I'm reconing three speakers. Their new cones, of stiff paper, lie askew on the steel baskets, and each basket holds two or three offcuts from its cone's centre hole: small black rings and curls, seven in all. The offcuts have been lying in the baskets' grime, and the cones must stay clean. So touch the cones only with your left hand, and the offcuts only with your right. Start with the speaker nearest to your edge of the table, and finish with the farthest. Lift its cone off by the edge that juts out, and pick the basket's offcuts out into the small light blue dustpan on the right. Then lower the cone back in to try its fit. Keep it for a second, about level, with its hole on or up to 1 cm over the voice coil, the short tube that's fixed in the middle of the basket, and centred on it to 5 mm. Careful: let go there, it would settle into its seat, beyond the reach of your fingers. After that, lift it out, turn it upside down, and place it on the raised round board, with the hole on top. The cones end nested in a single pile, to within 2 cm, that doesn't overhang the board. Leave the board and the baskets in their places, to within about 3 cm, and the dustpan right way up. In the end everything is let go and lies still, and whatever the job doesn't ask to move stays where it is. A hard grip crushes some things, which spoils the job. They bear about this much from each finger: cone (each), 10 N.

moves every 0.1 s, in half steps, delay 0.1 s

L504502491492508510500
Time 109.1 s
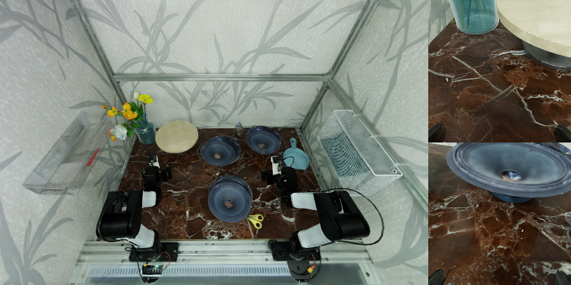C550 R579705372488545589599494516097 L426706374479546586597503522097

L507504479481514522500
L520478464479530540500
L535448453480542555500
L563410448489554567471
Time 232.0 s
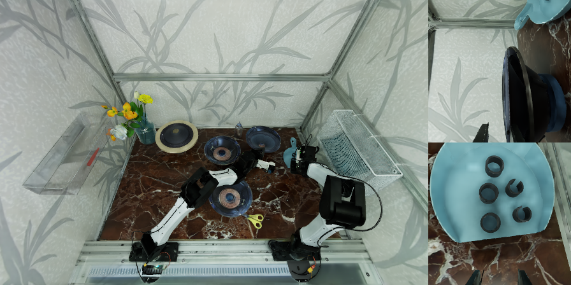C550 R621710373529582549595480478034 L573693393569511572494599490020

L490510510497498503486
L495504505498498502494
hold
hold
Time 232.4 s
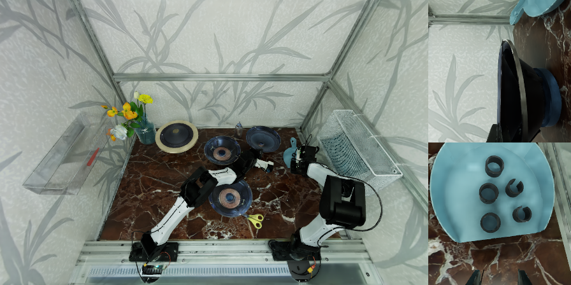C550 R621710373529582549595480478034 L571695394568514572493599488002

L502494498
L502494498
L502494498
L502494498
L502494498
L502494498
L502496498
L502496498
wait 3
L498494500498500502500
L498492498497500505500
L489454493500498502500
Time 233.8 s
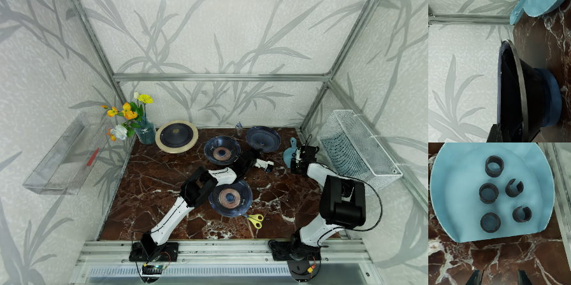C550 R621710373529582549595480478034 L571695394567514572492599488002

L479412491507496497500
L445380469510492492500
L418358447515490489500
R484500497493498505500 L386372423517488487500
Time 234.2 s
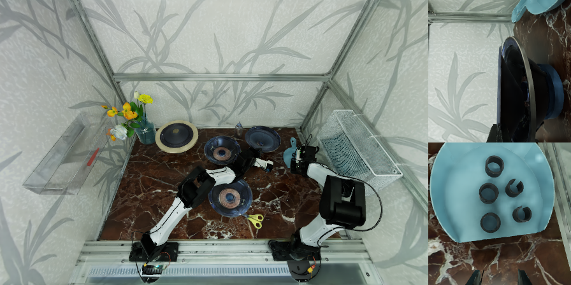C550 R621710373529582549595480478034 L563685389565514574492599488002

R468500495488496510500 L370390412517488487500
R441482509483490513500 L360424403514488491500
R414464528482484516500 L356444402514488493500
R388446551483476521500 L356452402513486495500
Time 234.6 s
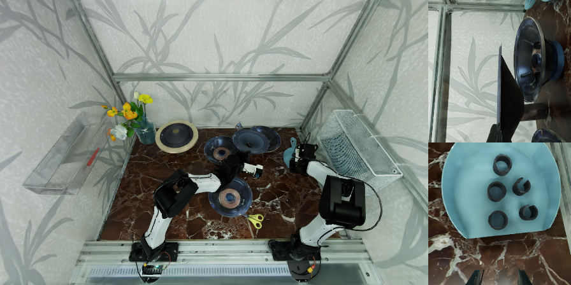C550 R615705376524584548597482482034 L544678375562511577494599490002

R377446556481474522500 L356454400513486495500
R371456561478476524505 L356458400513486495500
R367464563478476524505 L357466398513488497500
R380484561481478522500 L370484403510490500500
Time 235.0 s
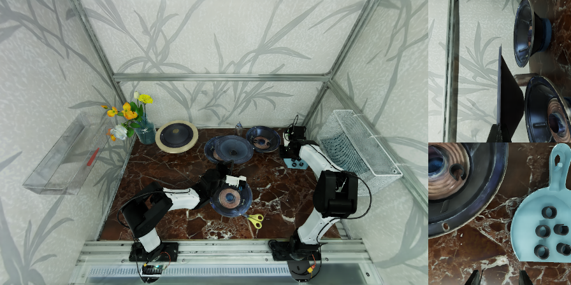C550 R595692392508586550600492498038 L521674359557509581496600492002

R393496558483482519500 L382500412507492504500
R427510543487488511500 L421504433506496501500
R454514533491492504500 L447508451
R477518511491496502500 L474510472
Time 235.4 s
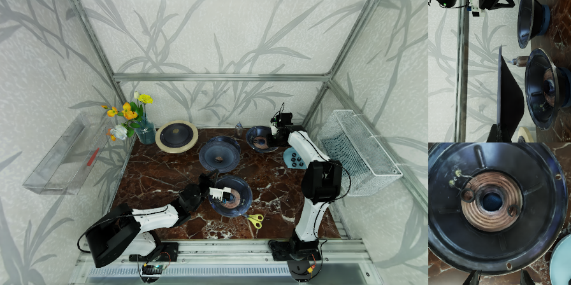C550 R582688403498587549600498506038 L507672348555505583498600495002

R487516503492498500500 L483514484
R490516498492498500500 L488514489
R490516498494498501500 L488516491
R490518498494498501500 L488514491
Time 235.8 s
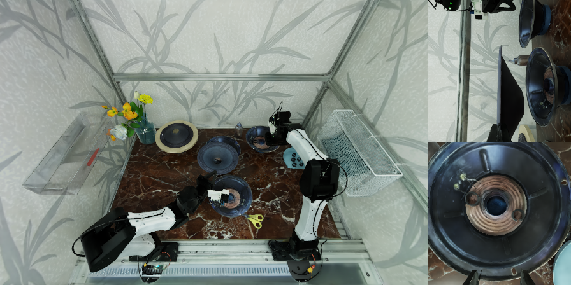C550 R582688403498587549600498507038 L506672347555504583499600496002

R490518498494498501500 L490514490
R490518498494498501500 L492512492
R492512498 L495506495
R496502499 L497502497
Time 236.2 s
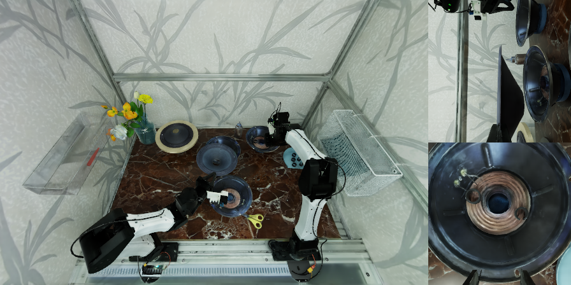C550 R580691403498589546600499508038 L505674346555506583496600495002

R500496500
R502494500
hold
hold
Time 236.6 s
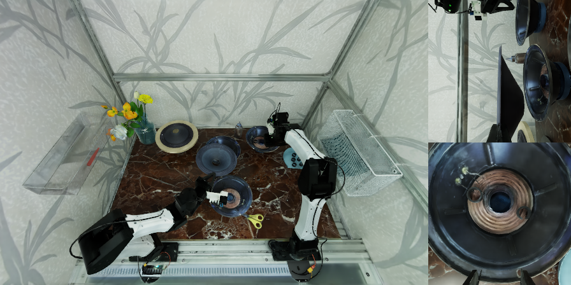C550 R580691403497589546600499508038 L504674345555506583496600496002

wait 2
R500502500498484498500
R498508498495468493500
R507518506493440486500
R516532510490420479500
R533548520489406477500
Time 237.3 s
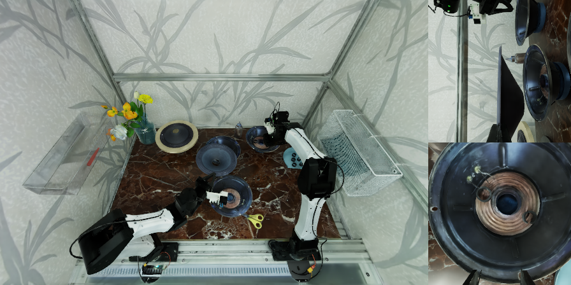C550 R579691405491589544596495528038 L504674345555506583496600496002

R543556520485396474500
R539556529489406477500
R532558532492418480500
R518556529497444485500
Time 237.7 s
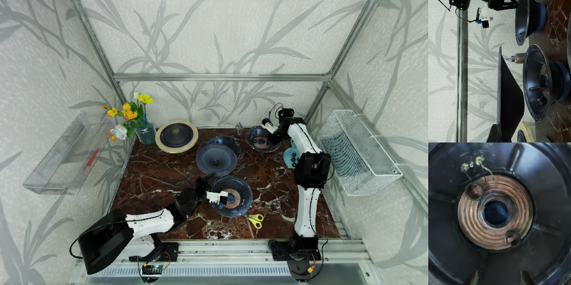C550 R587697413485592537575486564038 L504674345555506583496600496002

R511552531500466490500
R505544513497482495500
R503536503494490499500
R501526494494494501500
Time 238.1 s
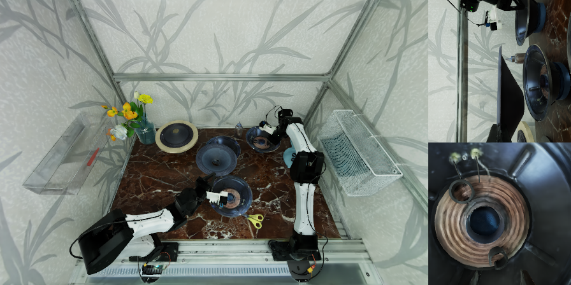C550 R587704417485592535566483573038 L504674345555506583496600496002

R501518494496496501500
R501516494
R501516494
R501516494
R501516494
R503516495
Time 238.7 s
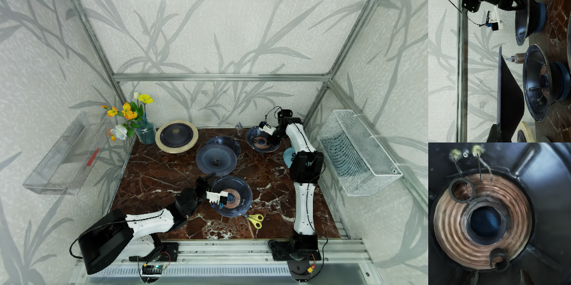C550 R587704417484592535565483574038 L504674345555506583496600496002

R503514495
R503516495
R503514495
R501510496
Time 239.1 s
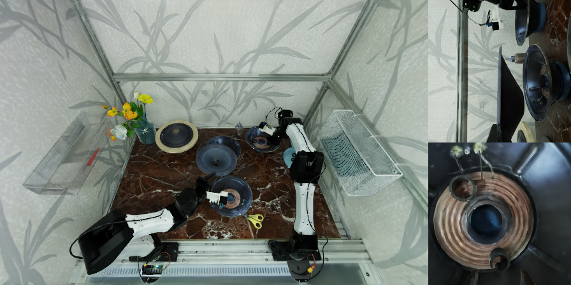C550 R588705416484593534565484575038 L504674345555506583496600496002

hold
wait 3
R501498504
R502498509504498499500
R506504512
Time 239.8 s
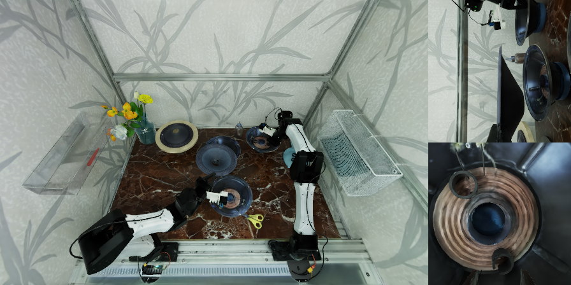C550 R588707416483593533565485575038 L504674345555506583496600496002

R507504514506502499500
R505516513
R499526514
R496524509500500500500
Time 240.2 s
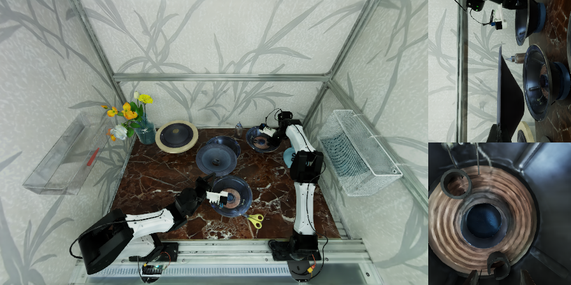C550 R588709417484593534564484575038 L504674345555506583496600496002

R495520505498500500500
R493512503
R495502503
R497500503500500500495
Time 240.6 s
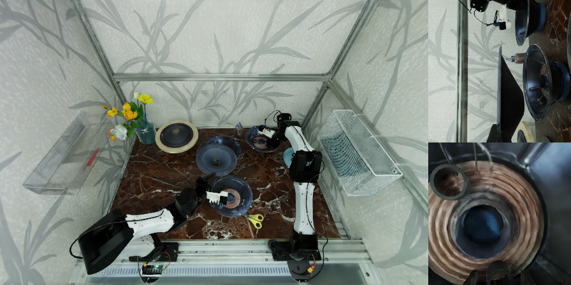C550 R588711417483593533564485575038 L504674345555506583496600496002

R497500503500500500495
R497500503500500500492
R497500503500502498492
R499500504500502498492
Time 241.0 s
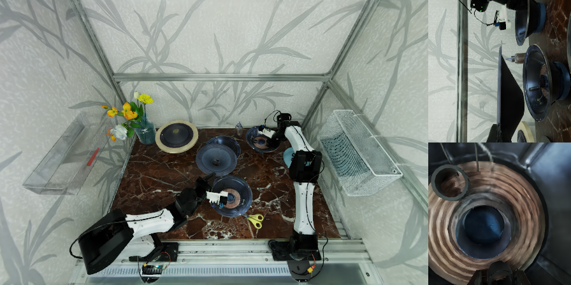C550 R588712417483593533564485575029 L504674345555506583496600496002

R502500502500502498492
R503498503500502498492
R503498503500502498492
R503498503500502498492
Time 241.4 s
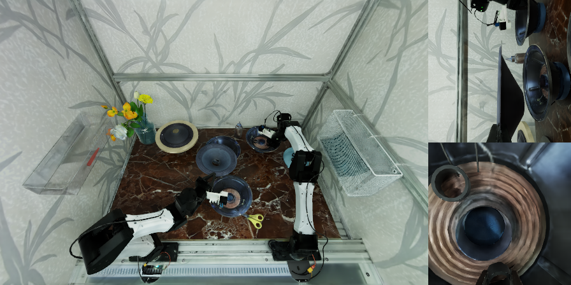C550 R588712418483593533564485575021 L504674345555506583496600496002

R502498500500502498495
R502498500500502498495
R502498498500500498506
hold
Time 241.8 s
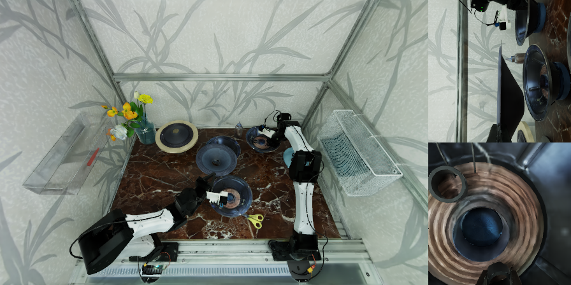C550 R588712418483593533565485575021 L504674345555506583496600496002

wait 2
R500494492496500499500
R499492485494500501500
R498474481494500501500
R498458483
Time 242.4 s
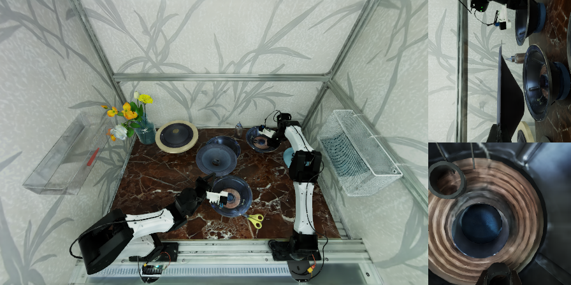C550 R589711416484594531565486575021 L504674345555506583496600496002

R505422495508502502500
R512396503518508500500
R532386487522522501500
R545364471531536501500
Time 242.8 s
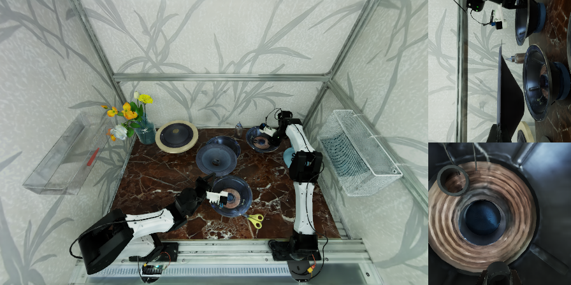C550 R589705416486593533567484573021 L504674345555506583496600496002

R568378452534556504500
R586402445538572504500
R591456449539582507500
R589494458541588507500
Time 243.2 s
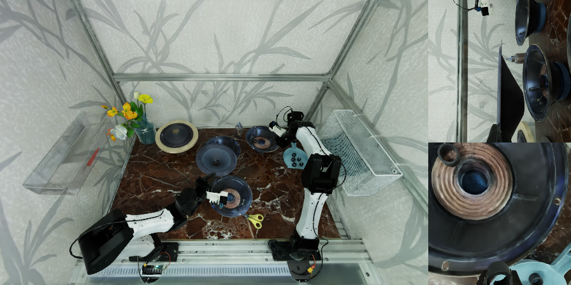C550 R602696401500590544588479543021 L504674345555506583496600496002

R577526478541586509500
R566536496545584508500
R558534517542568505500
R552528526538554504500
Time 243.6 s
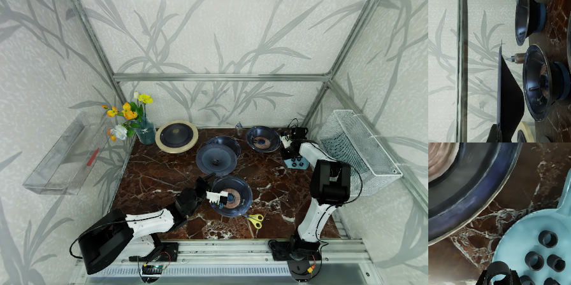C550 R609711393515586548598479507021 L504674345555506583496600496002

R548516541530530503500
R545524545520512500500
R539532535510504500500
R530526529506502501500
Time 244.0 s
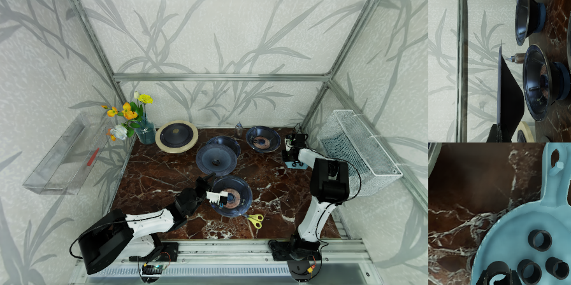C550 R615717396519584551598480496021 L504674345555506583496600496002

R521504527508502500500
R514486530510500500500
R509484523510498500500
R508486518508498500500
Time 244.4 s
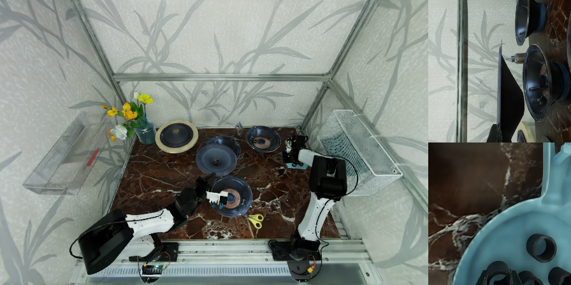C550 R617719398520584550598480495021 L504674345555506583496600496002

R506484518508498500500
R506486518508498500500
R504486517508498500500
R506486518508498500500
R505486515506498499500
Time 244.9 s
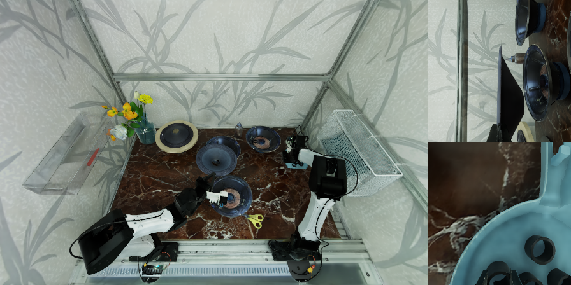C550 R618719398520583551598480495020 L504674345555506583496600496002

R504488511
R501494506
hold
hold
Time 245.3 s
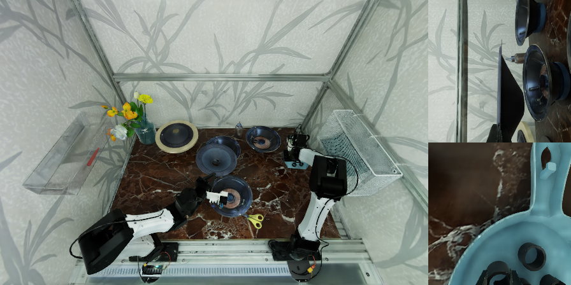C550 R618718400521582553598479494020 L504674345555506583496600496002

hold
R498500500500500500514
R500500500500500500511
R500500500500500500506
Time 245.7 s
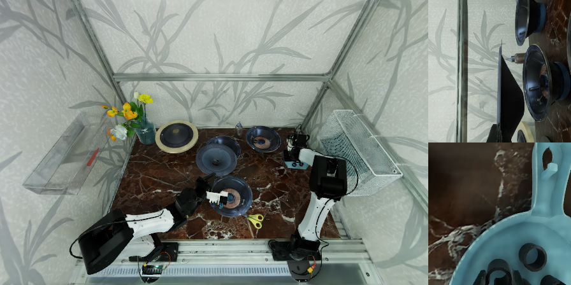C550 R618718400520582553598479495032 L504674345555506583496600496002

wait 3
R498498491498502502500
R495498485496504501500
R478486470493498503500
R461474456491492504500
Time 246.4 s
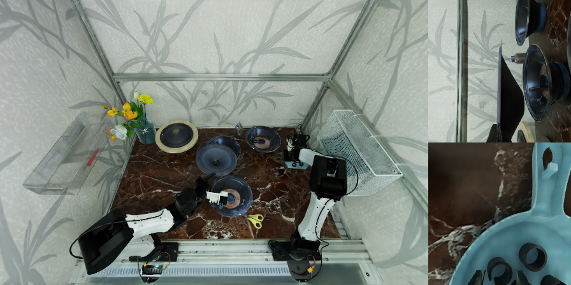C550 R618718399520583553598479495032 L504674345555506583496600496002

R437448441487472505500
R412420435484452509500
R394396452486424509500
R385388466487404511500
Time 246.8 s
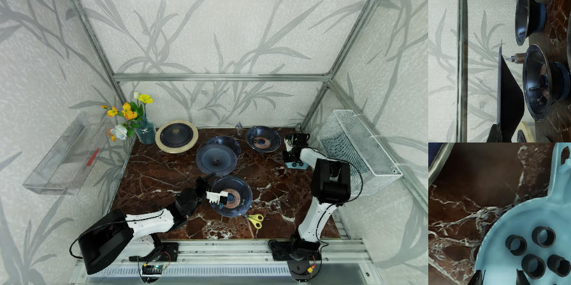C550 R609709393509586551598482513032 L504674345555506583496600496002

R380392506496392509500
R372400531502386509500
R361436555507388506500
R354484566503392505500
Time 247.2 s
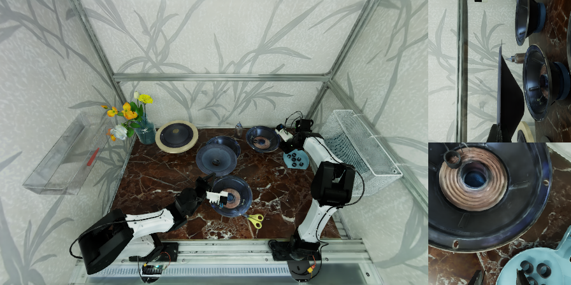C550 R592688406478581554575479562032 L504674345555506583496600496002

R366534558497410503500
R381550553495428503500
R416564535489454502500
R443568526485476501500
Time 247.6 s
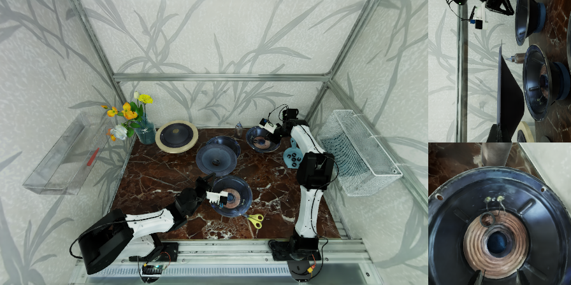C550 R576695420462581545551477583032 L504674345555506583496600496002

R462568506479488501500
R470568495477494501500
R474550490483494502500
R476534488487494501500
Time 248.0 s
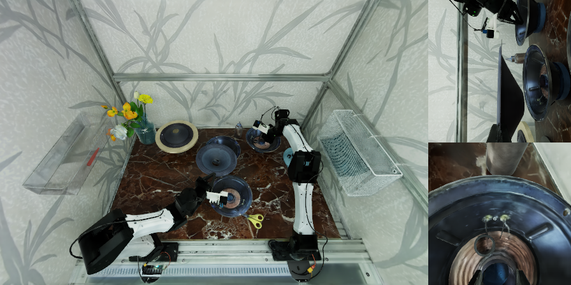C550 R573704423461583540548482586032 L504674345555506583496600496002

R478518487491496502500
R482508488493496503500
R483506486493496503500
R485506486493496503500
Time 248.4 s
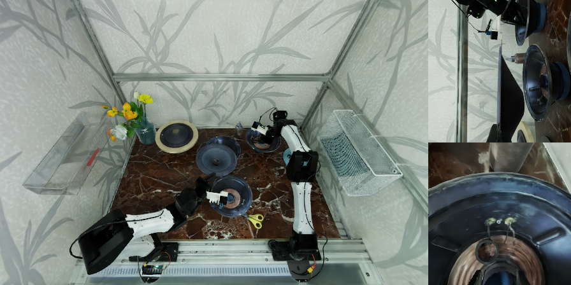C550 R573705423461583539548482586032 L504674345555506583496600496002

R483506486493496503500
R483508484493496503500
R485508484493496503500
R489508487493498503500
R494508490
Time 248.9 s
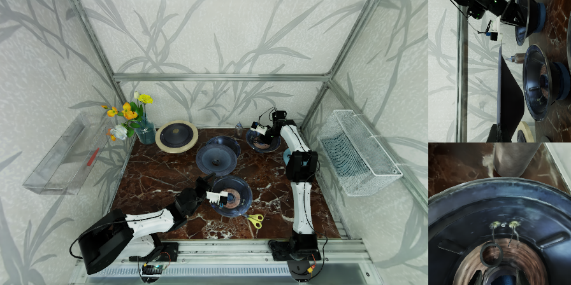C550 R571705422460583538547484587032 L504674345555506583496600496002

R499506494
R500504498
hold
hold
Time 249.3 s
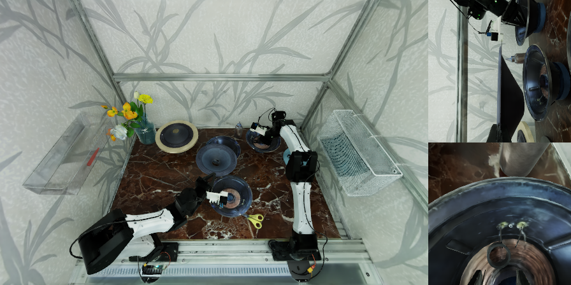C550 R571706421459584536547486587032 L504674345555506583496600496002

hold
hold
R502496502
hold
hold
R502496502
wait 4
R499498506
R498500508504502499500
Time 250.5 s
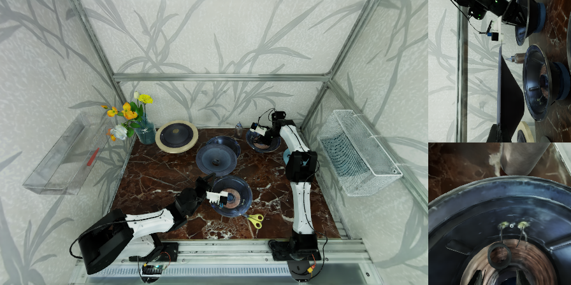C550 R571706421459584536547485587032 L504674345555506583496600496002

R494506509
R490516508
R486522507
R481532510
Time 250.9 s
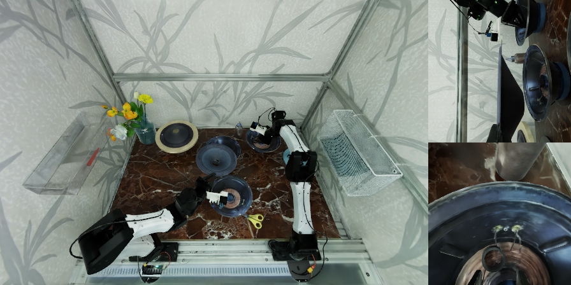C550 R570706423459583538547484587032 L504674345555506583496600496002

R484534507
R487534501496500499500
R494522501
R498518500
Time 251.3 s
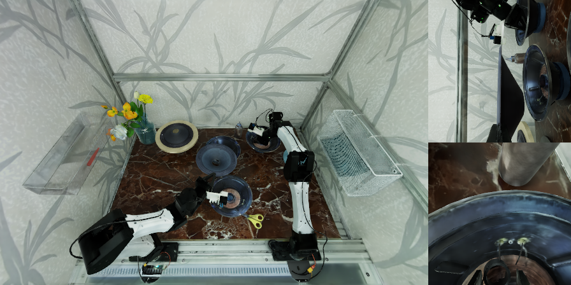C550 R568709423458583537546484587032 L504674345555506583496600496002

R498516500497502497495
R498510500498502498495
R498506500498502498492
R498504500498502498492
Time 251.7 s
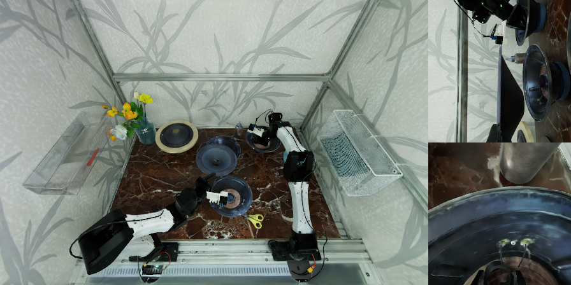C550 R568710423458583536546485587025 L504674345555506583496600496002

R500504500498502498492
R500504500498500498492
R502504500500500498495
R502504498498500498495
